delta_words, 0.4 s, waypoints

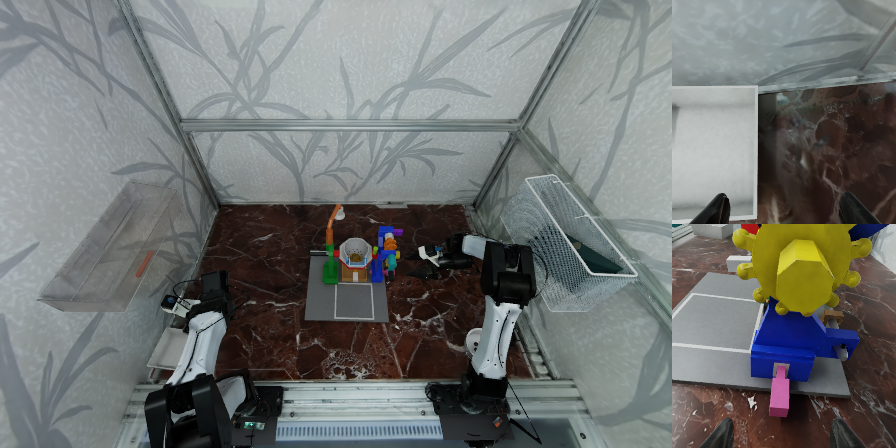R 251 818 496, -96 29 5, 1 -12 99, 56. L -408 792 302, -70 70 16, 16 -6 99, 61. Camera 894, 0 77 64, 100 0 0

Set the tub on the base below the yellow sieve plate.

R left 5 down 32 near 2 tipnear 6 cw 1 tipleft 2 open 1 L left 11 down 22 near 5 tipnear 2 ccw 1 open 1
